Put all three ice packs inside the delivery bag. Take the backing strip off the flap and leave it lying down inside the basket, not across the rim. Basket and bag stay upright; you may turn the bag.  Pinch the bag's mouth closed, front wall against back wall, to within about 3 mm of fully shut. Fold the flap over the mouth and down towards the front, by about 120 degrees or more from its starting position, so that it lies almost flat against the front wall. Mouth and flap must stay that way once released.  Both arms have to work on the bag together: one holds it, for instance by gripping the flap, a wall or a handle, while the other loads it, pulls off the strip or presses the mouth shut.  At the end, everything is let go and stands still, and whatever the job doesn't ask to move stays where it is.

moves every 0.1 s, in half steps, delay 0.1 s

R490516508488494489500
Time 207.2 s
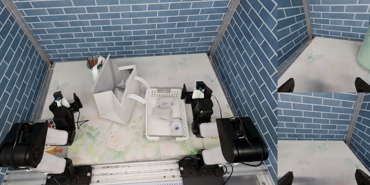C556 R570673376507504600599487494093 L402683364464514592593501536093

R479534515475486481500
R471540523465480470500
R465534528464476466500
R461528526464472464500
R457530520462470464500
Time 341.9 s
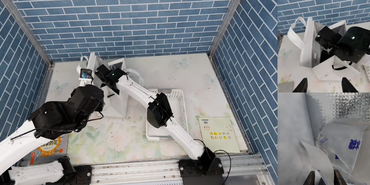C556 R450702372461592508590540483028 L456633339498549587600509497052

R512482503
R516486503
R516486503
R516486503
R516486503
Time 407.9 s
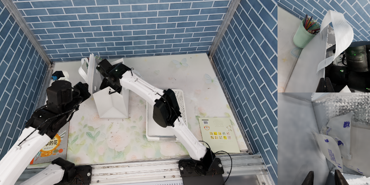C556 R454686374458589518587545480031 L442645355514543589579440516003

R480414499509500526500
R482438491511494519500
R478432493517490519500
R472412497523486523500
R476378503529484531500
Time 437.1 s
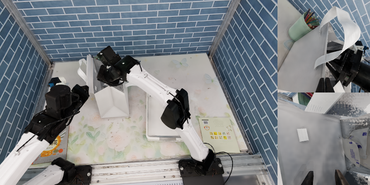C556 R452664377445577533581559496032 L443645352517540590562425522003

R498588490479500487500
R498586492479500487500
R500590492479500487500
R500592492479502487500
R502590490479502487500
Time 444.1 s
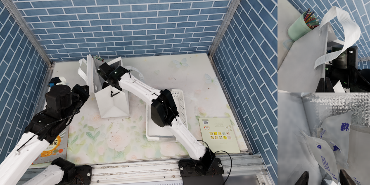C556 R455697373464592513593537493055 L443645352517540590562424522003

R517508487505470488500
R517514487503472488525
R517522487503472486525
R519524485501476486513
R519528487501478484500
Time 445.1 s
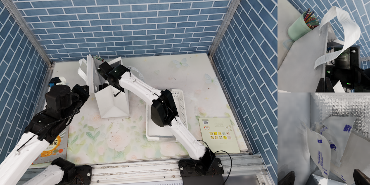C556 R457696372467594511594531517087 L443645352517540590562424522003

R509556486493496488500
R509556486493496488500
R509556488493496488500
R509556488493498488500
R509550488492498490500
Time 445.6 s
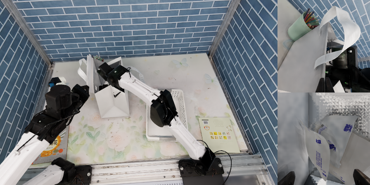C556 R457698372468594510594530518087 L443645352517540590562424522003

R509544488492498490500
R507540488494498492500
R508540490494498492500
R506536490494498492500
R504528492496500494500
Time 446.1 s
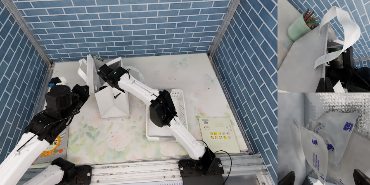C556 R458701371470595508594528519087 L443645352517540590562424522003

R504520494
R502508498
hold
hold
hold
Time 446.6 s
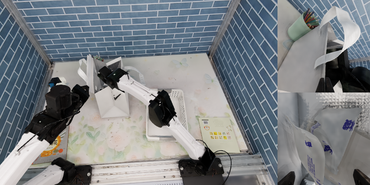C556 R458704370472596507595526518087 L443645352517540590562424521003

hold
R500502498
hold
hold
hold
R498508500
R498510500
R498510500
R496512500
R496514500
R496514500
R496516500
R494518500
R494518500
R494518500
R494520500
R494522500
R500500500
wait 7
R498500506
R498498510498500502500
R498504510
R502510506
R504518504
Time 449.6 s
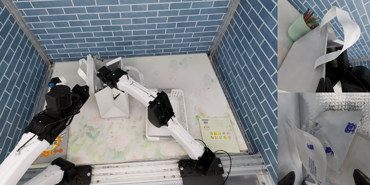C556 R457704371472596507595526519087 L443645352517540590562424522003

R506524506
R504522506
R504522506
R504522506
R504522506
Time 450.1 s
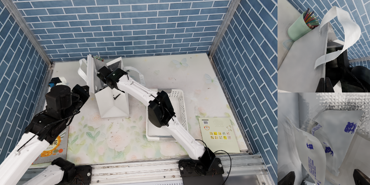C556 R457704371472596507595526519087 L443645352517540590562424521003

R504522506
R504522506
R506522506
R508522504
R510524504
R508524502
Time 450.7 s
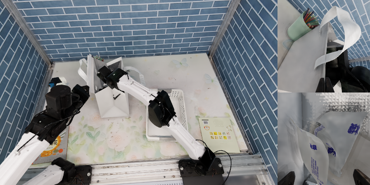C556 R456704371470595508594528519087 L443645352517540590562424521003

R508524500
R506522498
R510514494496500494500
R515506489494500494500
R506496496498500498500
R498486504502500502500
R500486502 L496502500498498500498
R502486500 L492504498498494500498
R510488494 L498504494498494500498
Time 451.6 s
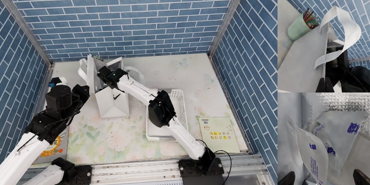C556 R457704371470595507594528519087 L443645352518539590561424521003

R517488489 L503504488498494502498
R519486483 L507506484496494504498
R517486485 L505510480496492504498
R519486481 L505512478496494506498
R519490477500498498500 L503516478494494508498
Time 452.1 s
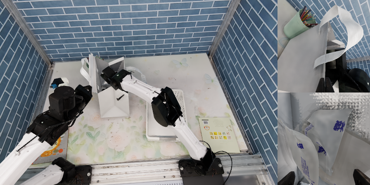C556 R460704370468594510594530518087 L447643351518537591559422520003

R521492475496498494500 L499518480494496508498
R525496473494498492500 L499520482492496508498
R529498469492498490500 L501520482492498506498
R534498466492498490500 L505520482492500506498
R534500466491498488500 L501522484492500506498
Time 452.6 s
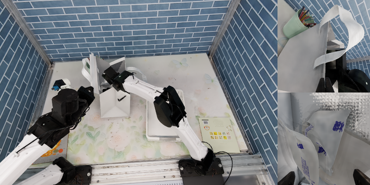C556 R461702370464593512592533519087 L449642349516536592560422520003

R536502464491498486500 L503522484490502506498
R540504462489498483500 L505524486490504506498
R540506462487498483500 L505524486490504506498
R538506462487498481500 L503524488490504506498
R538508462487498481500 L501524488490502506499
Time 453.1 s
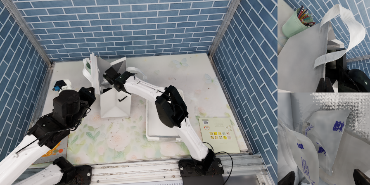C556 R461702370463592513592534520087 L450642348517536592560423519003

R538506462487498481500 L501524488490502506499
R538506462487498481500 L500524490490502506499
R538508462487498481500 L500524490490504506499
R538508462487498481500 L500524490490504504499
R538506462487498481500 L500522490492504504499
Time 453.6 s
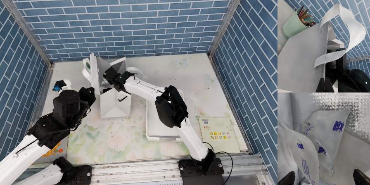C556 R461702370463592513592534520087 L450642348516536592560423520003

R540506462487498481500 L500524492492502504499
R540508464487500481500 L500522494492502504499
R540506464487500481500 L500520496494502504499
R542508466487500481500 L500514496
R542508466487502481500 L500512496
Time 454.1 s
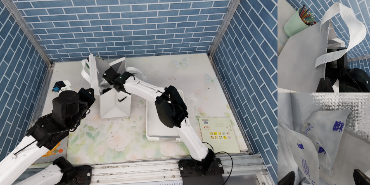C556 R460702369463592512592534521087 L450643347516537591561423520002

R542508466487502481500 L502512498
R542508466487502481500 L502510498
R542508466485502481500 L502510498
R542508466485502481500 L502510498
R542508466485502481500 L502510498
R542508466485502481500 L502510500
R542508466485502481500 L502510500
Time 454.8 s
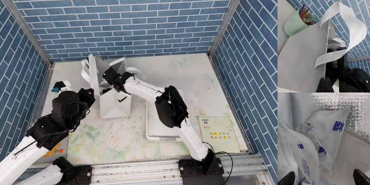C556 R460702369462592512591534522087 L450643347517537591560423520002

R542504466485502479500 L502506500
R542500464483502477500 L502504502
R538496468483502479500 L502502502498502502514
R535492474485502481500 L502502504498502502513
R533488476489502483500 L504500504498502502510
R533484476491502484500 L510494504500506500519
R531484477491504486500 L512492505502506500519
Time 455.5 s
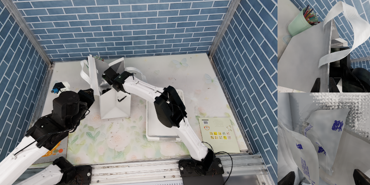C556 R460702369464593510592533521087 L448644346514540591561424524018

R531484477491504486500 L514488507504506500511
R531482477491504486500 L514484507504506498500
R531482477493502486500 L514484507504508498500
R531480479493502488500 L514484507504508498500
R533480476493504488500 L514484507504508498500
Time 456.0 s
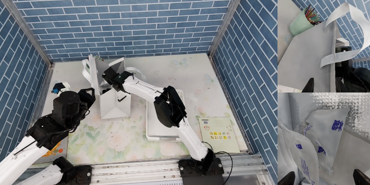C556 R460702368464593510592533521087 L448645346514540590561425524033

R537482474493504486500 L514484507504506498500
R539482472493502486500 L514484507504506498500
R541482470491502486500 L514486507504506498500
R539484470491502486500 L514486507504506500500
R539484470491502484500 L512486507504506500500
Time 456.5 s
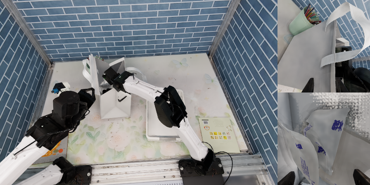C556 R461702369464593510592533521087 L448645346514541590561424524033

R539484470491502484500 L512486507504506500500
R539484470491502484500 L512484507504506500500
R539484470491502484500 L512486507504506500500
R539484470491502484500 L512486507504506500500
R539484470491502484500 L512486507504506500500
R539484470491502484500 L512486507504506500500
R539482470491502484500 L512482505504506500500
R539478470491502484500 L512478505502508502500
R539478470491502484500 L512472507504506500500
R539478470491502484500 L512468509504506500500
R539478470491502484500 L510466510506506498500
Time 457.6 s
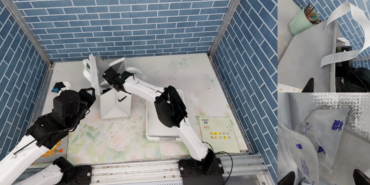C556 R461702369464593510592534521087 L448645346515542590562425525033

R539478470491502484500 L508466510508504498500
R539478470491502484500 L504466510508504498500
R539478470491502484500 L504468510510502498500
R539478470491502484500 L504468510510502498500
R539478470491502484500 L502470508510502498500
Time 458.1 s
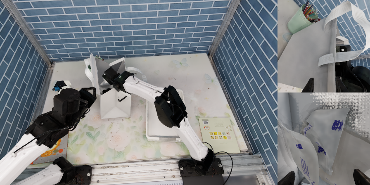C556 R461702369464593510592534521087 L450644346516543589562425525033

R539478470491502484500 L502470510510502498500
R539478470491502484500 L502470510510502498500
R539478470491502484500 L502470508510502498500
R539478470491502484500 L502470508510500498500
R539478470491502484500 L500472508510500498500
R539478470491502484500 L498474508508498498500
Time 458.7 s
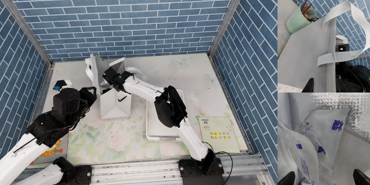C556 R461702369464593510592534521087 L450644347518543589562425523033

R539478470491502484500 L496474506508496498500
R539478470491502484500 L494476506508494496500
R539478470491502484500 L492478504508494496500
R539478470491502484500 L492484504506494498500
R539478470491502484500 L492484504506494498500
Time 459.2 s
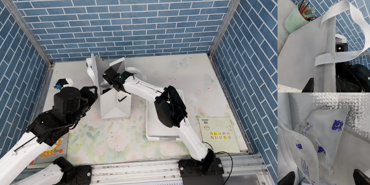C556 R461702369464593510592534521087 L451643347519543588563426522033

R539478470491502484500 L492486504506496498500
R539478470491502484500 L494486502504496496500
R539478470491502484500 L496490502
R539478470491502484500 L498494502
R539478470491502484500
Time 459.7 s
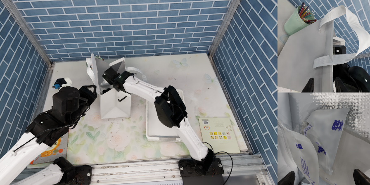C556 R461702369464593510592534521087 L450641348518540590563425521033

R539478470491502484500
R539478470491502484500
R539478470491502484500
R539478470491502484500
R539478470491502484500
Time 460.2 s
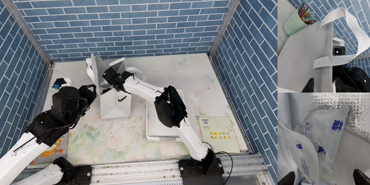C556 R461702369464593510592534521087 L450641348517540590562424522033

R539474470491502484500
R539468470491502484500
R539464470491502484500
R535456472493502486500
R521442485498502494500
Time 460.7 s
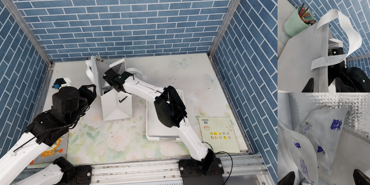C556 R463704366468595507593530519087 L450641348517540590561424522033

R517436489
R514434493
R510430496
R506428500
R504428502506502502500
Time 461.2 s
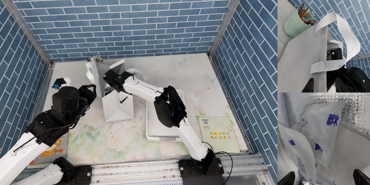C556 R465705364472596503594527519087 L450641348517540590561424522033

R502428504508502504500
R500426506508502504500
R498430508510502506500
R493434512510502508500
R496450508510502508500
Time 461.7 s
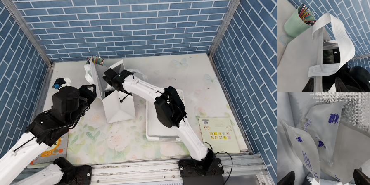C556 R466702363474597502595525518087 L450641348517540590562424522033

R494456508508502506500
R494464506508500506500
R496480506504500504500
R498496502
R498504500
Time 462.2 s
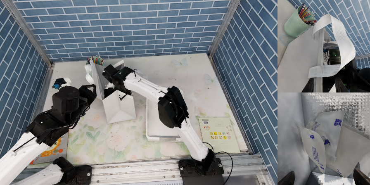C556 R466696364471596506594527519087 L450641348517540590562424522033

R498506500
R498506500
R498506500
R498506498
R498506500
R498506500
R498506500
R498506500
R498506500
R498504500
R498504500
R500504500
R500506500
R502508500
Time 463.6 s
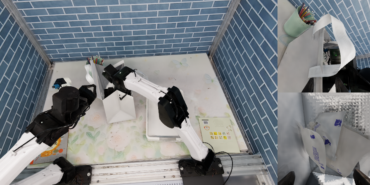C556 R466695364471596507594527519087 L450641348518540590562424522033

R500508498
R500508498
R500506498
R504516500494514496495
R506524502490528492495
R504532502488532489494
R500534504488530489494
R502532502490524490494
R500528502492520492494
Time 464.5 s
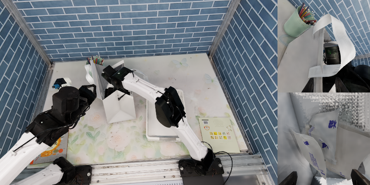C556 R465699365474597505597525505080 L450641348518540590562424522033

R500526500494516492494
R498524502496512492495
R498524502496508492500
R500526500496506492500
R502526498496506492500
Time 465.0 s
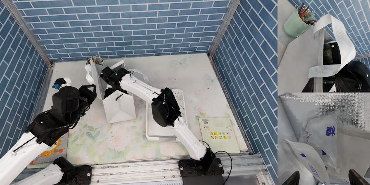C556 R464703367477597504597524496073 L450641348518540590562424522033

R504526498498504490500
R504520498498504492500
R500518498500502494500
R498518500
R498516502
